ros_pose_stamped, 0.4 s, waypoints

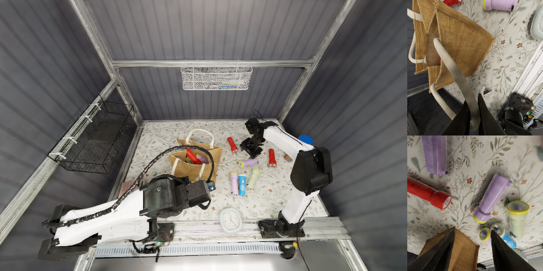R 361 -199 106, 4 12 -99, -81 -58 -10, 57. L 134 128 237, 53 -8 -84, -84 -21 -51, 10. Camera -51 61 796, 63 -1 -78, -2 -100 0
right_pose: {position: {x: 0.3607, y: -0.1986, z: 0.1063}, orientation: {x: -0.888, y: 0.455, z: 0.009, w: 0.062}}
right_gripper: {position: 0.0572}
left_pose: {position: {x: 0.1340, y: 0.1278, z: 0.2367}, orientation: {x: -0.740, y: 0.612, z: -0.239, w: 0.146}}
left_gripper: {position: 0.0096}

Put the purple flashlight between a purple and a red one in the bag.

right_pose: {position: {x: 0.3567, y: -0.2309, z: 0.0888}, orientation: {x: -0.832, y: 0.551, z: 0.042, w: 0.050}}
right_gripper: {position: 0.0581}
left_pose: {position: {x: 0.1338, y: 0.1290, z: 0.2284}, orientation: {x: -0.748, y: 0.593, z: -0.258, w: 0.145}}
left_gripper: {position: 0.0000}
